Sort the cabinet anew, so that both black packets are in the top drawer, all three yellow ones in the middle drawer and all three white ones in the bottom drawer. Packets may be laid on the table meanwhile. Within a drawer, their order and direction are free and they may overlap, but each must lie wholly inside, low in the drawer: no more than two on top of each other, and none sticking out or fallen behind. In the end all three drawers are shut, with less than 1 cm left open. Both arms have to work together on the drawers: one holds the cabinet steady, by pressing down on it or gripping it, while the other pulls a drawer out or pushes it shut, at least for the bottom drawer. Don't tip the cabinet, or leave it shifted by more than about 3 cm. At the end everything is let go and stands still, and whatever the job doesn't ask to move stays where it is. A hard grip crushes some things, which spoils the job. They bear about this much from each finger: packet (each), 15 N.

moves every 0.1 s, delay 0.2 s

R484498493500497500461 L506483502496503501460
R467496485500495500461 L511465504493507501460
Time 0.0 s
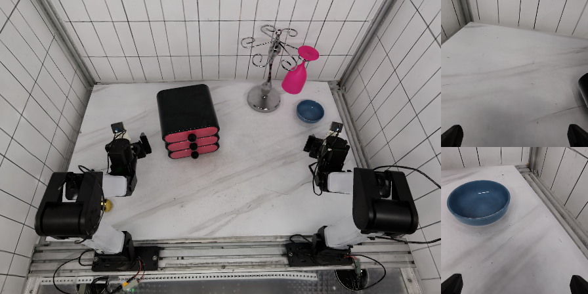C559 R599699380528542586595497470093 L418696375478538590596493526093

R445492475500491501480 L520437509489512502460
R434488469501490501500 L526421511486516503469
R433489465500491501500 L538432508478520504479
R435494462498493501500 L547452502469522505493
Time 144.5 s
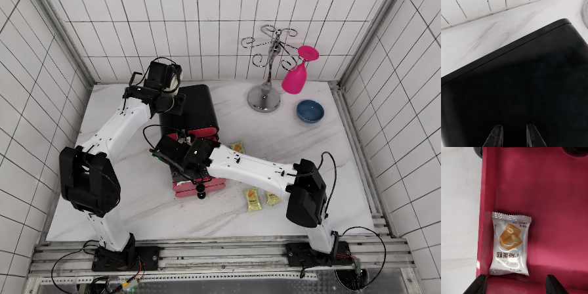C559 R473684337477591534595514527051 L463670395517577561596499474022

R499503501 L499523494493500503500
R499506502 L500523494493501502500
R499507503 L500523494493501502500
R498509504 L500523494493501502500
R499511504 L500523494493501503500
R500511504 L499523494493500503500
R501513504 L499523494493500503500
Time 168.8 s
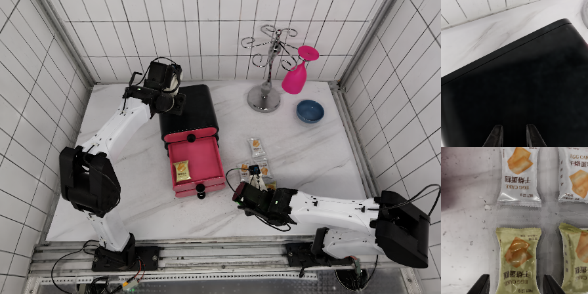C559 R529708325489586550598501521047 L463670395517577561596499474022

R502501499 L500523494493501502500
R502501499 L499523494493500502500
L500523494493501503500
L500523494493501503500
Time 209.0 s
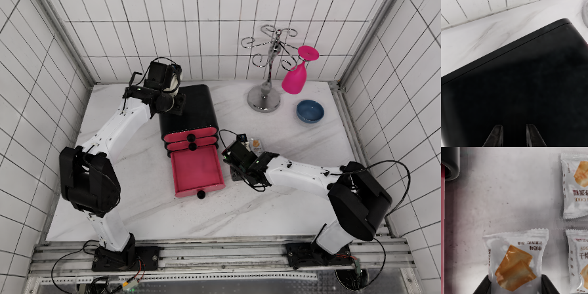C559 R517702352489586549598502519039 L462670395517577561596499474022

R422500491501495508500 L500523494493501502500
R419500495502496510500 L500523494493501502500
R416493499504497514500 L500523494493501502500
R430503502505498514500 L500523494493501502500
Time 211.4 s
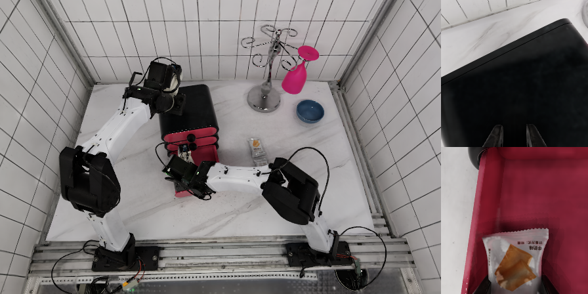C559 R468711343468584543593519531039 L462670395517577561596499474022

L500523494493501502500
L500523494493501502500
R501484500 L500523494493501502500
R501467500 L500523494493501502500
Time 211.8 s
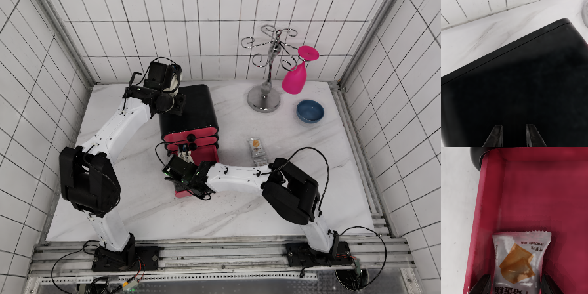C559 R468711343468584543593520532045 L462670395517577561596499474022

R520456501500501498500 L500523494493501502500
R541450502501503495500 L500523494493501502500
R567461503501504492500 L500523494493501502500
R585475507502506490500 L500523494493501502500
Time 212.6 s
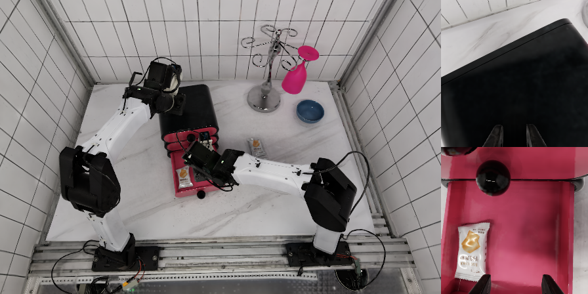C559 R494696347478585547596511525045 L462670395517577561596499474022

R584508506502502492500 L500523494493501502500
R579514505502500494500 L500523494493501502500
R566519504502498497500 L500523494493501502500
R554520504502496499500 L500523494493501502500
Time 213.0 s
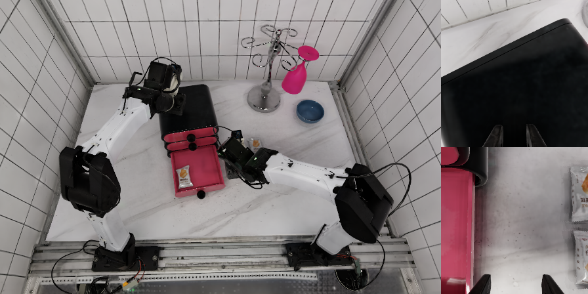C559 R518699350489587549598502519045 L462670395517577561596499474022

R539517503502495502500 L500523494493501502500
R530513503502495503500 L500523494493501502500
R519508502502495503500 L500523494493501502500
R513505501502495503500 L500523494493501502500
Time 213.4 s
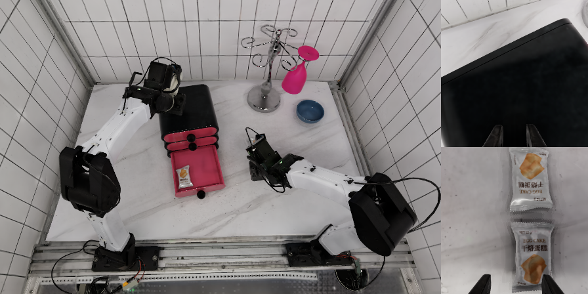C559 R539707353493587549598498518045 L462670395517577561596499474022

R506501499501496503500 L500523494493501502500
R504500497501497503500 L500523494493501502500
R502499497500498503500 L500523494493501502500
R503499496 L500523494493501502500
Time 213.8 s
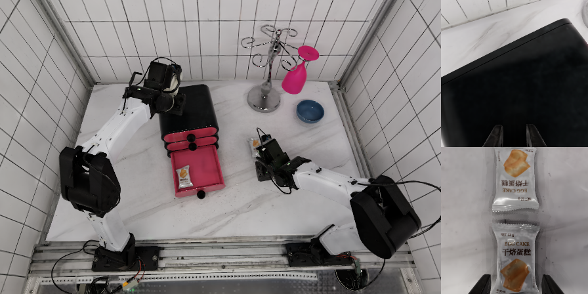C559 R541709354491586550598498520045 L462670395517577561596499474022

R504500496 L500523494493501502500
R504500495 L500523494493501502500
R503500496 L500523494493501502500
R501501497 L500523494493501502500
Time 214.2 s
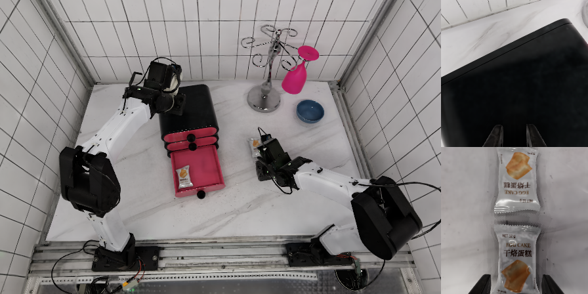C559 R542708354489586550598500521045 L462670395517577561596499474022

L500523494493501502500
L500523494493501502500
L500523494493501502500
L500523494493501502500
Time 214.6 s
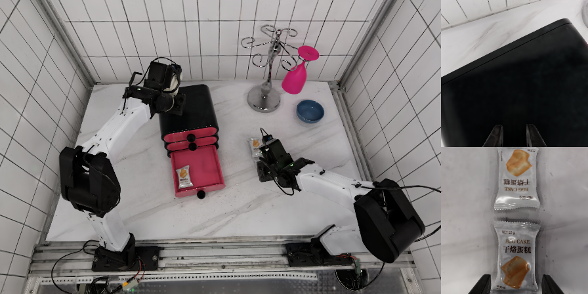C559 R542708353488586550598501522045 L462670395517577561596499474022

L500523494493501502500
R500502501500500499506 L500523494493501502500
R500505503500500499506 L500523494493501502500
R500506503 L500523494493501502500
R500509504 L500523494493501502500
R500512504 L500523494493501502500
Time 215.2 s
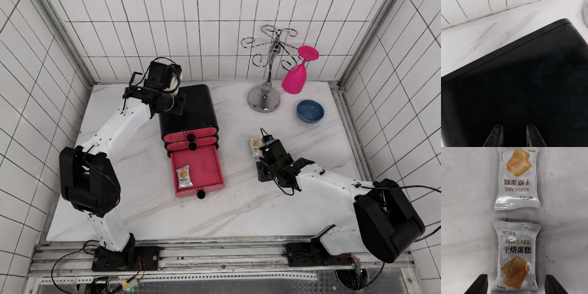C559 R542708353488586550598501522050 L462670395517577561596499474022

R500512503 L500523494493501502500
R500511503 L500523494493501502500
R500511503 L500523494493501502500
R500511503 L500523494493501502500
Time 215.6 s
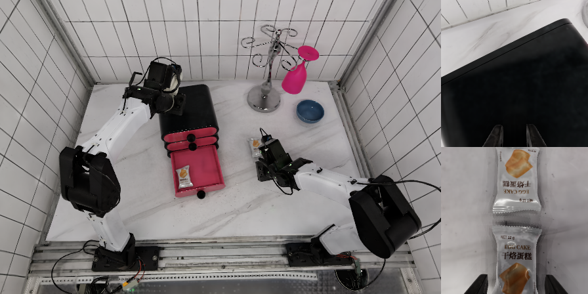C559 R542710355488586550598501522050 L462670395517577561596499474022

R500512503 L500523494493501502500
R500513502 L500523494493501502500
R500512502 L500523494493501502500
R500512501 L500523494493501502500
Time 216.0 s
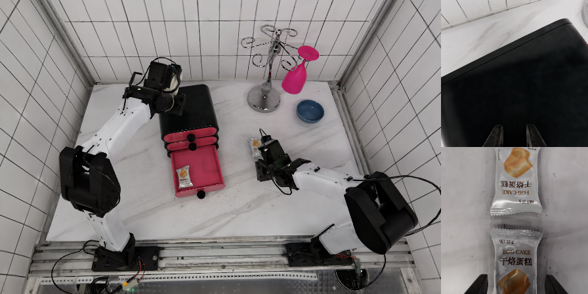C559 R541712355488586550598501521050 L462670395517577561596499474022

R499512501 L500523494493501502500
R499511501 L500523494493501502500
R500513500 L500523494493501502500
R500513500 L500523494493501502500
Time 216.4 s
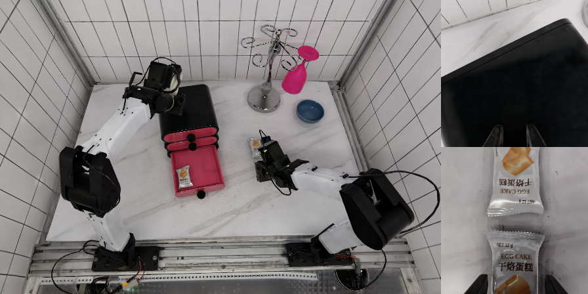C559 R541715356488586550598501521050 L462670395517577561596499474022

R500512500 L500523494493501502500
R500509500 L500523494493501502500
R499507500 L500523494493501502500
R500506500 L500523494493501502500
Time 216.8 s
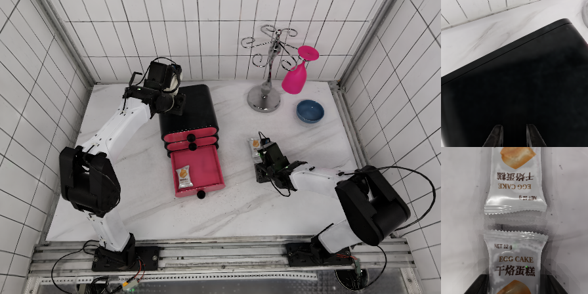C559 R542717356488586550598501522050 L462670395517577561596499474022

R500506499 L500523494493501502500
R501506498 L500523494493501502500
R501507498 L500523494493501502500
R501506498 L500523494493501502500
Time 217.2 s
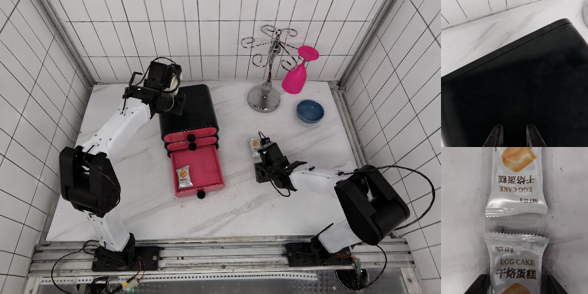C559 R541717356488585551598501522050 L462670395517577561596499474022

R500503499 L500523494493501502500
R501503498 L500523494493501502500
R501503498 L500523494493501502500
R501503498499500499495 L500523494493501502500
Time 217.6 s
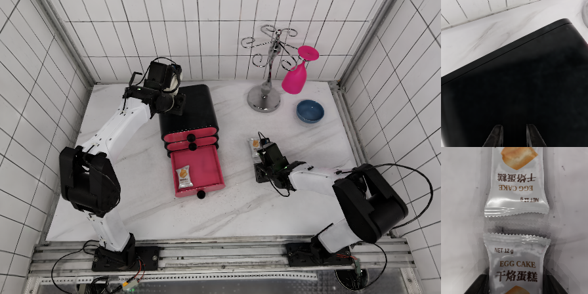C559 R541718356488585551598501522050 L462670395517577561596499474022

R501503498499500499495 L500523494493501502500
R501502497499500499495 L500523494493501502500
R502503497499500499495 L500523494493501502500
R502503497499500499495 L500523494493501502500
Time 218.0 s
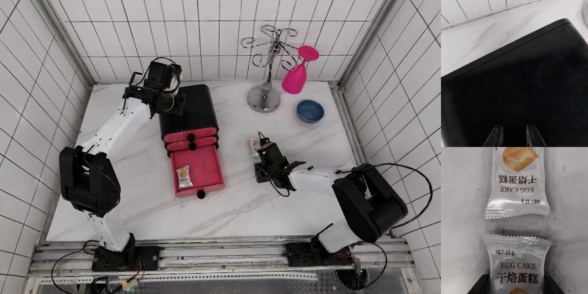C559 R541718357488585551598501522046 L462670395517577561596499474022

R502503497499500499495 L500523494493501502500
R502502497499500499495 L500523494493501502500
R502503497 L500523494493501502500
R502502497 L500523494493501502500
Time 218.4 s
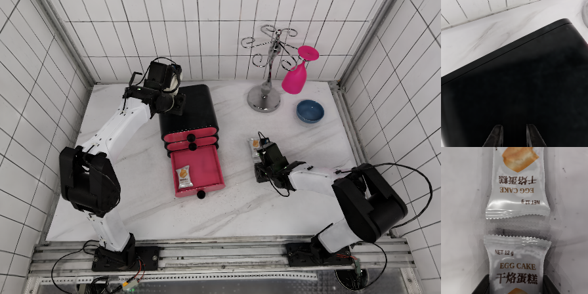C559 R541718357488585551598501522040 L462670395517577561596499474022

R502502497 L500523494493501502500
R502502497 L500523494493501502500
R503502497 L500523494493501502500
R503502497 L500523494493501502500
R503502497 L500523494493501502500
R502502497 L500523494493501502500
R502502497 L500523494493501502500
R502502497 L500523494493501502500
R502502497 L500523494493501502500
R502502497 L500523494493501502500
R499485498 L500523494493501502500
R496469498500500500500 L500523494493501502500
R475452496 L500523494493501502500
R452437498503501501500 L500523494493501502500
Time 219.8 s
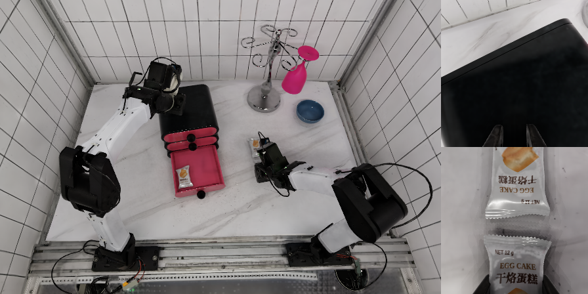C559 R542718355490587548598500522039 L462670395517577561596499474022

R430434500505502502500 L500523494493501502500
R428440498505506502500 L500523494493501502500
R431460495504510496500 L500523494493501502500
R433474494505513492500 L500523494493501502500
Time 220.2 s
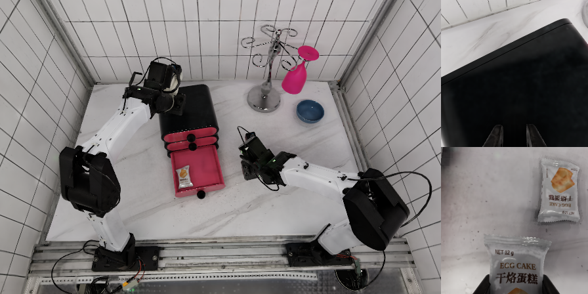C559 R525703353487586549596500527039 L462670395517577561596499474022

R432482498508516490500 L500523494493501502500
R434484501511517489500 L500523494493501502500
R455500504512516492500 L500523494493501502500
R477516504511513494500 L500523494493501502500
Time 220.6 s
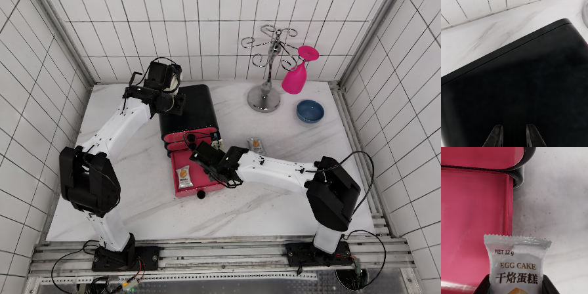C559 R495698349500586552597488520039 L462670395517577561596499474022

R503524503506510496500 L500523494493501502500
R507522506503507499500 L500523494493501502500
R505513507501505502500 L500523494493501502500
R502507509500504504500 L500523494493501502500
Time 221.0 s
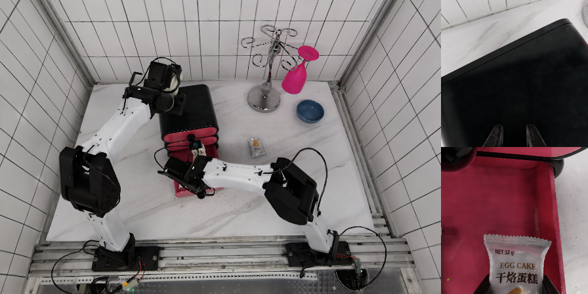C559 R491707347511583554597479513039 L462670395517577561596499474022

R497500509501503505500 L500523494493501502500
R495498507501503505500 L500523494493501502500
R494496505502502504500 L500523494493501502500
R494496505502502504500 L500523494493501502500
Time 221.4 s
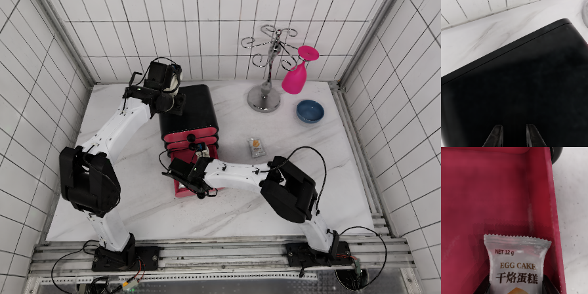C559 R493711347513584553597478511039 L462670395517577561596499474022

R494495505502502504500 L500523494493501502500
R494495505502502504500 L500523494493501502500
R495495505502502504500 L500523494493501502500
R495495505502501503500 L500523494493501502500
R496496504 L500523494493501502500
R496496503 L500523494493501502500
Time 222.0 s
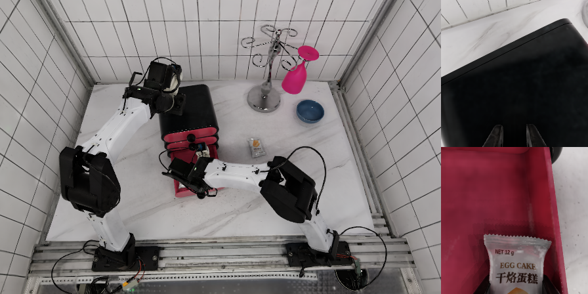C559 R493711348513584553597479510039 L462670395517577561596499474022

R497496502 L500523494493501502500
R497497501 L500523494493501502500
R499498501 L500523494493501502500
L500523494493501502500
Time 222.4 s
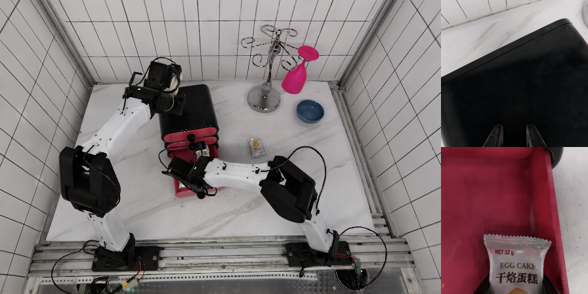C559 R492711348512584554598480509039 L462670395517577561596499474022

L500523494493501502500
L500523494493501502500
R501500500500500500507 L500523494493501502500
R501499500500500500507 L500523494493501502500
R501499500500500500505 L500523494493501502500
L500523494493501502500
